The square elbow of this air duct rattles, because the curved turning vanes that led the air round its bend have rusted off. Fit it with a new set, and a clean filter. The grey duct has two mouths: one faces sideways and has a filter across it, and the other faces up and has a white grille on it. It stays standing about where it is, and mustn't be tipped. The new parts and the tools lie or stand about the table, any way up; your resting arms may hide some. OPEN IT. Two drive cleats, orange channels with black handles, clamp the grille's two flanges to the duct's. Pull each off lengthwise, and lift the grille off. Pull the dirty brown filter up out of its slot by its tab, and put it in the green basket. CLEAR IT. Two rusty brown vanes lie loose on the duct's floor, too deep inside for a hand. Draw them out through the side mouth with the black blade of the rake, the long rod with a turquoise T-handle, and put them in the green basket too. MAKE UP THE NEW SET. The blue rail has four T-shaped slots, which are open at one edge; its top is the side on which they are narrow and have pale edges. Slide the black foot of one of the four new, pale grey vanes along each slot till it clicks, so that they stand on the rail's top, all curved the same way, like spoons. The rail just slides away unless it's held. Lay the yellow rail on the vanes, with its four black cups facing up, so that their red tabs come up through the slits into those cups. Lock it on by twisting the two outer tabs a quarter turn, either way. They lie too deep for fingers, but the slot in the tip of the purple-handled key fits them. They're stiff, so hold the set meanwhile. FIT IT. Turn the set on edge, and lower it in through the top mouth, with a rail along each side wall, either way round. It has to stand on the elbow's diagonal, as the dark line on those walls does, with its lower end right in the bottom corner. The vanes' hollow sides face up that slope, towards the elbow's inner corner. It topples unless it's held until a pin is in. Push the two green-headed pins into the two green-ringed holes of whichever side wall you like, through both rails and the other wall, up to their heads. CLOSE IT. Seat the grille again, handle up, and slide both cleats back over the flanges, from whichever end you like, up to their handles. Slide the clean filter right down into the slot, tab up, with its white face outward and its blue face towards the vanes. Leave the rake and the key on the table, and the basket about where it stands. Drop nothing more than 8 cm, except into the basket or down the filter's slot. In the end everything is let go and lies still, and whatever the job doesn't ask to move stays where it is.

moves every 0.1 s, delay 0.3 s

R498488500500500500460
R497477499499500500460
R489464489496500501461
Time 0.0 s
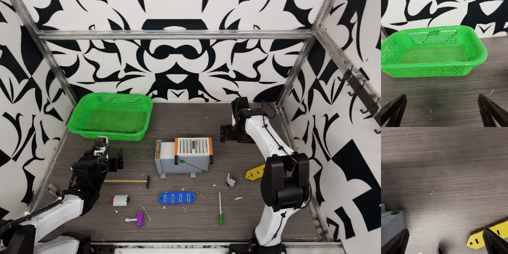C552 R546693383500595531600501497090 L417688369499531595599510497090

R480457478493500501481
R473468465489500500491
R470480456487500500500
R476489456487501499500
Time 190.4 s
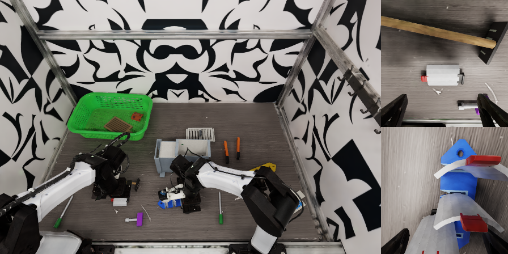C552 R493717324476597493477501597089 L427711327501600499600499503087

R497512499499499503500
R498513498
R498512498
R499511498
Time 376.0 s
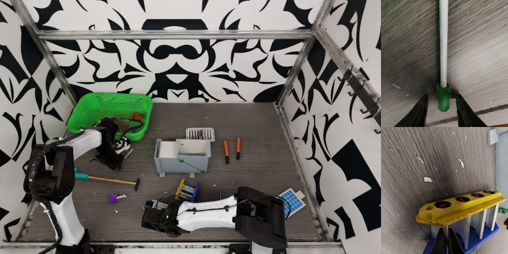C552 R488715316502585552530450581004 L415722364500600500587500450034

R495489496500498498497 L499488499
R490478492499495496497 L498476499501499500500
R484465492497496497497 L497477500505498497500
R479458491496496500497 L498484499508498494500
R481457493496498500497 L498496497509498491500
R486458497494501501497 L498506495509498489500
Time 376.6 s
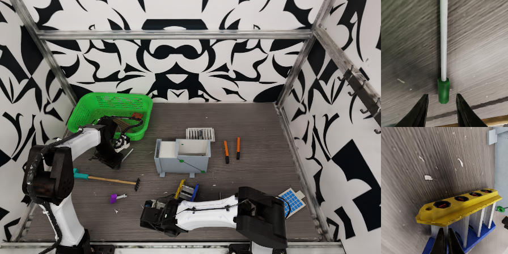C552 R487711315503586551528451582004 L415718364500600501587500450034

R488458500492504503497 L499508498512498488500
R490464502492506504497 L502506502513499488500
R490466506490509506497 L503503505518500487500
R490467509488512508497 L504502507521500485500
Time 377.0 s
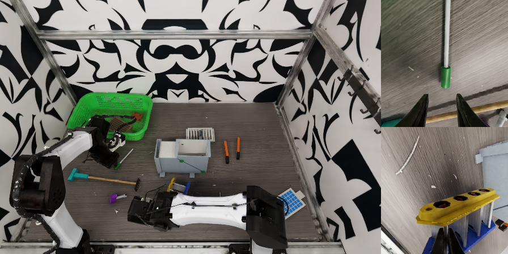C552 R479697313498590544529458586004 L414713362506599510588500452034

R489467512487514511497 L503501505523501485500
R488467513487515512497 L503498507525502485500
R489469514487516513497 L504495508527503487500
R488471515486516513497 L504494507528503488500
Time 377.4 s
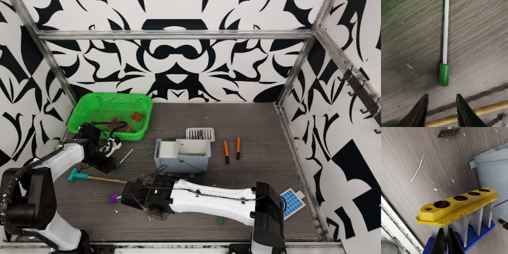C552 R475685315493594534539471587004 L413714360516596525588497453034

R489473517487516514497 L504493508525503490500
R489473519487516515497 L504493510522503491500
R490474520487516515497 L504494512516503493500
R490473522487516516498 L504496509511503495500
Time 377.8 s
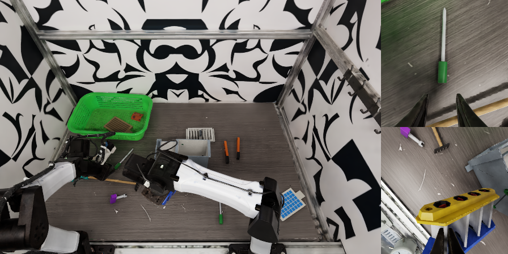C552 R473673320484596523555489583004 L413714358525586545588498453034

R490473524488516517498 L503497507507502496500
R491474525488517517498 L503500504505502497500
R493474527489517517498 L502502502504501497500
R493474530489516518498 L502503501503501498500
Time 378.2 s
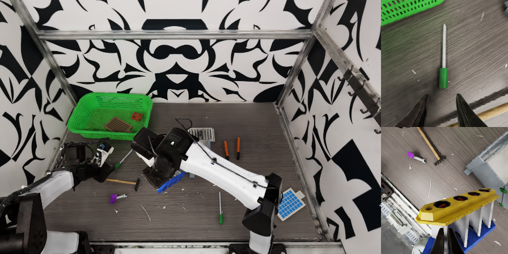C552 R472664327473595514568509572004 L413712360530578555588500452034

R496474532489516518498 L501502500
R497474534489516519498 L501500502
R500475536490516519498
R501476537490516519498
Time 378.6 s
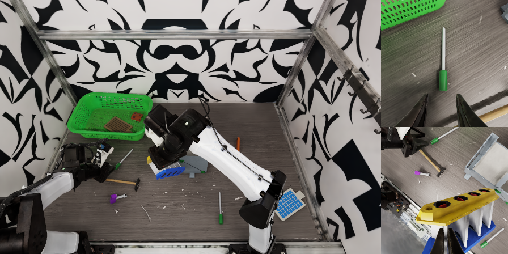C552 R474655337459591510578529555004 L414712360532576557587501451034

R497482526493511515498 L500503499
R498484528494511514498 L500503498
R502484531493511515498 L500503498
R500484528495509514498 L500502499
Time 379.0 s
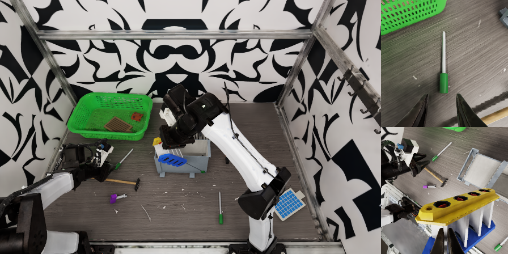C552 R478649347450586510581544538004 L414711361532575558587501451034

R506485534496511514498 L500502499
R509486535496512514498 L500502499
R507487533496511514498 L500502499
R510490536497511514498 L500502499
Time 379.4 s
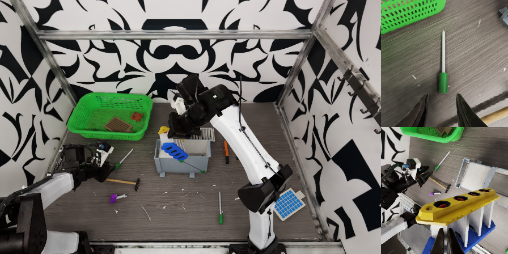C552 R483646356443581511581554522004 L414712361532575558587501451034

R513492538498511513498
R514494538498511513498
R506497530499507510498
R503505521500505507498
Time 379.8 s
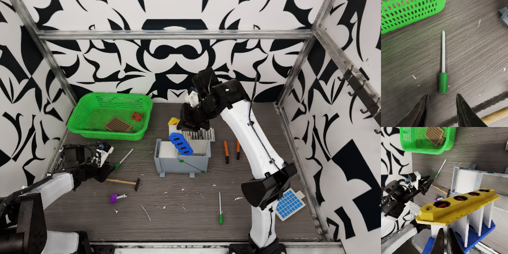C552 R489645363438578513579561509004 L414712361532575558587501451034

R502509516501503506498
R504509512501503505498
R505496511505503506498
R505483511509502507498
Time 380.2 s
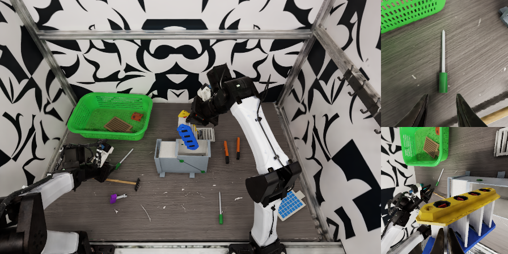C552 R495649370437577514577564496004 L414712361532575558587501451034

R501481506510501506498
R497484502509499505498
R494488499508498504498
R494489499509497504498
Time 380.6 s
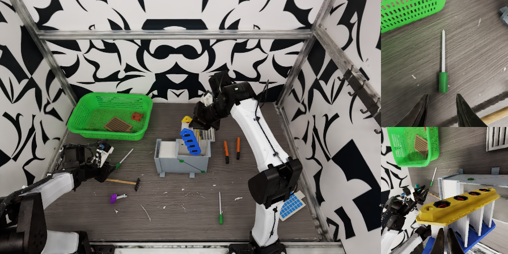C552 R498653371438577514577563492004 L414712361532575558587501451034

R494489500509497503498
R495489501509497503498
R494490504508498503498
R494490504508498503498
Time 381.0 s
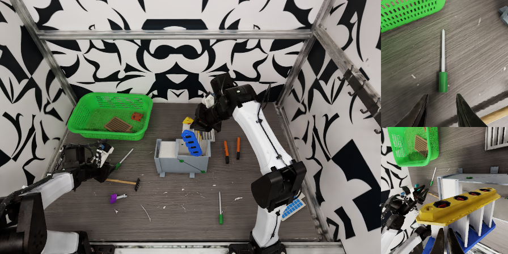C552 R499654369438577515577564492004 L414712361532575558587500451034

R494490504507498503498
R494490504507498503498
R494490504507498503498
R494490504506498502498
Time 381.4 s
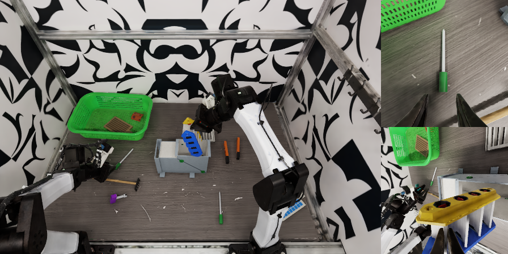C552 R499654369437576516577564493004 L414712361532575558587501451034

R495490503505498502498
R497492503504499502498
R498492503503500502498
R499493502
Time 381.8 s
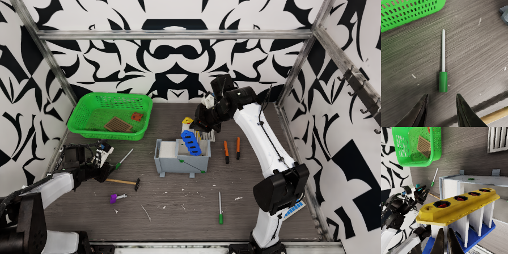C552 R498653369437576517576565496004 L414712361532575558587501451034

R499494500
R500496500
R500497500
R500498500
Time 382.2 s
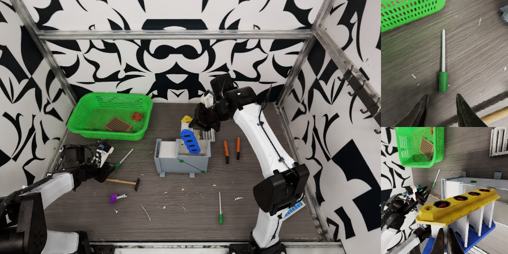C552 R498652370436575518576565498004 L414712361532575558587501451034

hold
hold
hold
hold
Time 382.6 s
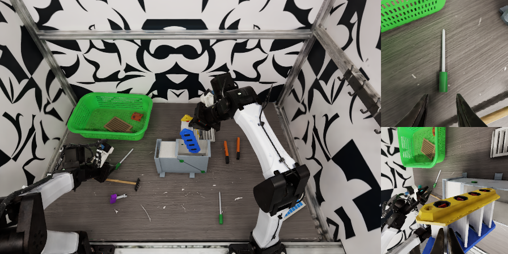C552 R498651370435574519575566499004 L414712361532575558587501451034

hold
R501501499501501499498 L502506502
R501501498502501498498 L505511504
R501502498502501497498 L504510504
R501505497501501496498 L504509506
R500509498501501495498 L503505509
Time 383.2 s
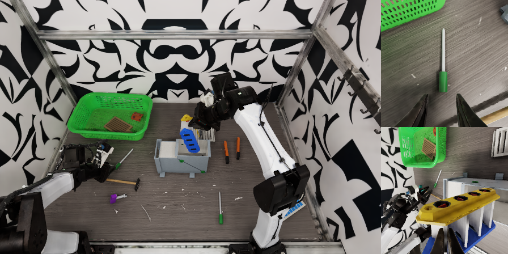C552 R498650370435573520575566500004 L414714361532576557587500451034

R500511499500502495498 L503506510
R501511499500502495498 L502504508
R502509500501502496498 L501502508
R502509500501502496498 L502502508
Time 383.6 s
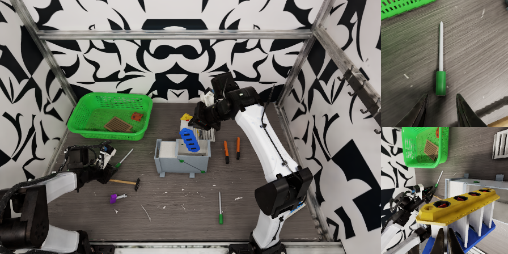C552 R497649369435573521575566501004 L415718361532577555587499450034

R502509500501502495498 L503504508
R501509500501502495498 L503506507
R501509501501502496498 L502503506
R502509501501502496498 L501499506
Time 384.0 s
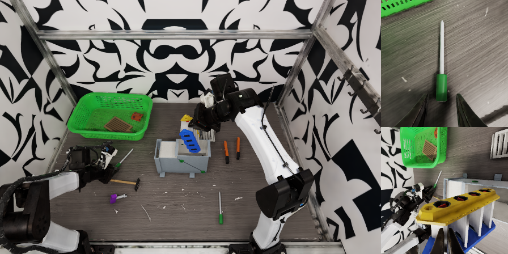C552 R498649368437574523576565501004 L415720362532576556587500450034

R502509502500502497498 L501497505
R501509502500501497498 L501498504
R501508502 L501498503
R500505501 L501498503
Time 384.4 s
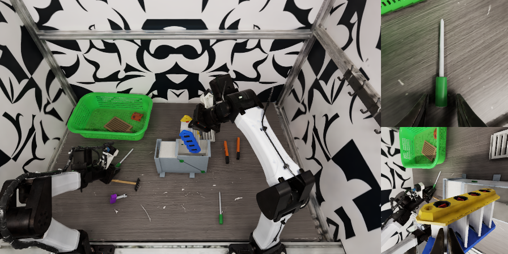C552 R498650367438575524577564501004 L416721363532576556587500451034

R500503501 L501499502
R500502501
R500502500
R500502500
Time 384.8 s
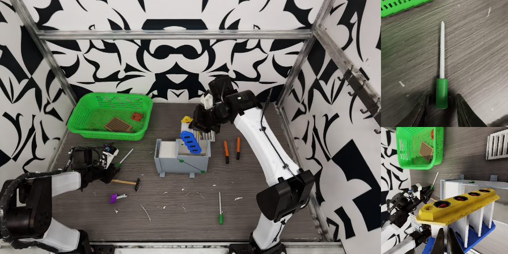C552 R498651368440576524578562501004 L416721364532575557587501451034

hold
hold
hold
L500500500499500500466
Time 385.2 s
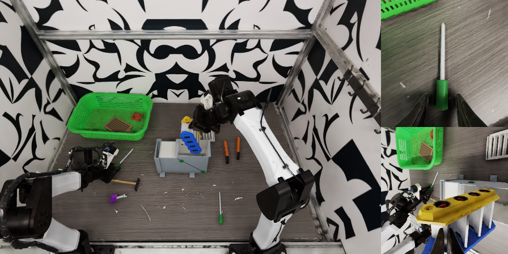C552 R498651368440576524578562501004 L416721364532575558587501451034

L500500500499500500466
L500500500499500500486
L500500500499500500488
L500500500499500500488
L500500500499500500488
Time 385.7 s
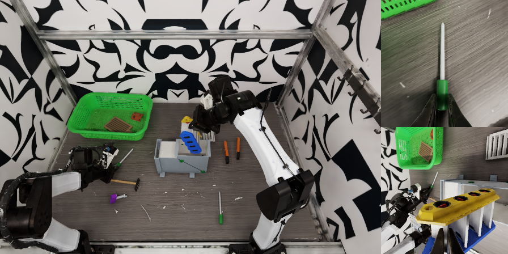C552 R498651368440576524578562501004 L416721364532575558587501451013

hold
hold
hold
hold
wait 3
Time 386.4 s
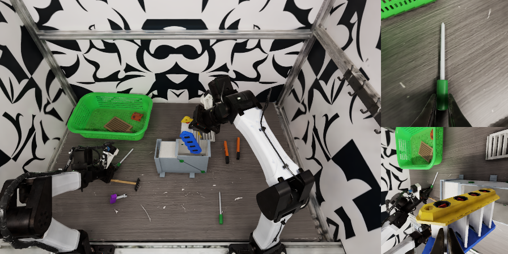C552 R498651368440576524578562501004 L416721364532575557587501451013

R500502502
R501503504498501499498
R501504504
R501505504
R501504503
R501504502
R500505500
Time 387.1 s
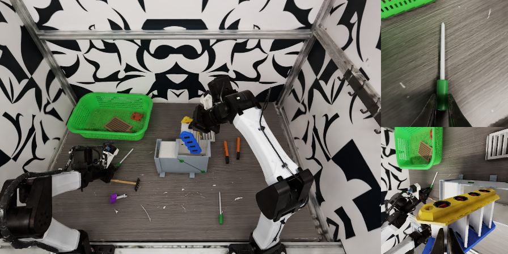C552 R498652368440576524579562500004 L416721364532576557587500451013

R499506498
R499506498
R499503499
R500499501501501501498
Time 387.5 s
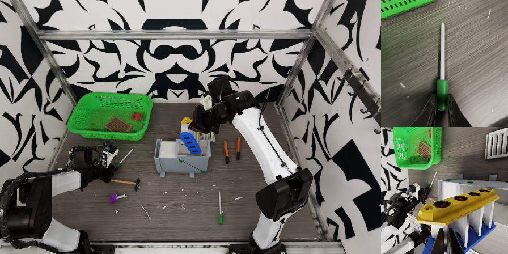C552 R498654368440577522579561499004 L416721364532576557587500451013

R501497502
R501498502501501501498
R501500502
R501503502499501501498
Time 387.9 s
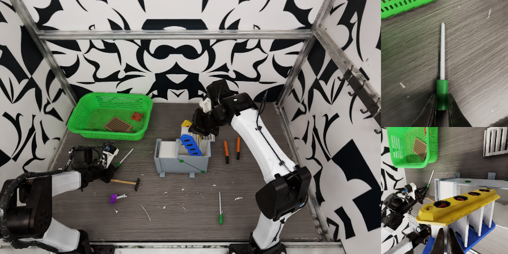C552 R498657368441578521579561499004 L416721364532576557587500451013

R501504502
R501505503498501501498
R500506503
R500505503
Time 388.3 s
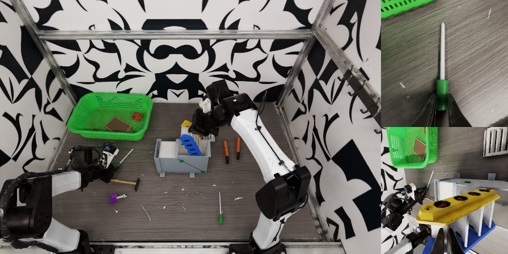C552 R498658368441578521580561499004 L416721364532576557587500451013

R500504502
R500504502
R500502502
R500502502
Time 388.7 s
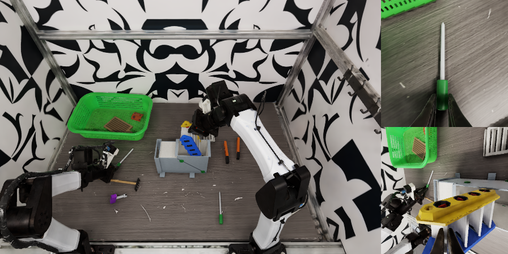C552 R497659368441578521579561498004 L416721364532576557587500451013

R500502502
R500502502
R500502502
R500502501
R500502501
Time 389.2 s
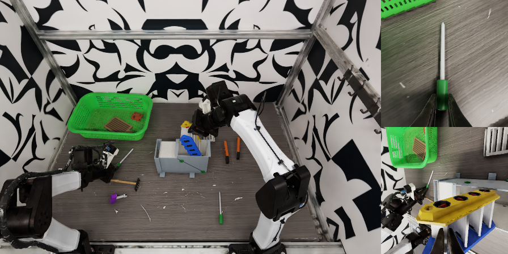C552 R498659369440578521579561498004 L416721364532576557587500451013

hold
hold
hold
R498508499499499496498
